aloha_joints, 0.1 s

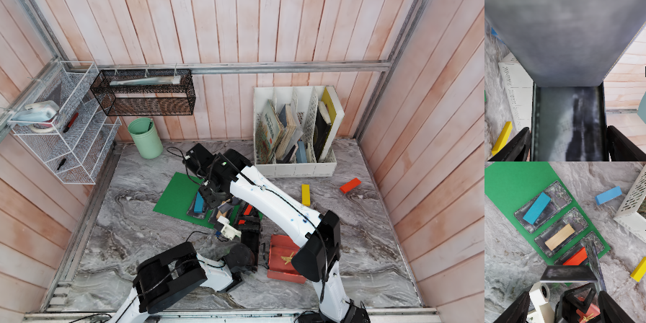R joints 46 116 124 -79 16 14, 343 -18 232, 41 3 -91, 45 -88 17, 65. L joints -66 133 64 83 -55 -84, 330 -107 154, 97 -19 15, -13 13 98, 75. Camera -77 -55 889, 63 -4 -78, -9 -100 -2
[-1.159, 2.323, 1.121, 1.456, -0.956, -1.470, 0.84, 0.808, 2.021, 2.161, -1.376, 0.282, 0.243, 0.72]

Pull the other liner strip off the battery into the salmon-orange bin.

[-1.159, 2.323, 1.121, 1.456, -0.956, -1.470, 0.65, 0.791, 2.150, 2.298, -1.520, 0.269, 0.230, 0.74]
